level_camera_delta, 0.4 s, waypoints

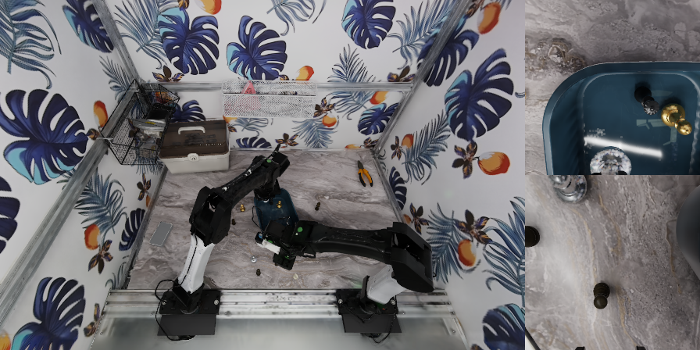R 70 807 262, -17 98 10, 42 -2 91, 29. L 14 777 502, -3 98 19, 97 -1 23, 12. Camera 887, 0 78 62, 100 0 0

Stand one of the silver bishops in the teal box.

R497499494499497501501 L498498501500499502495
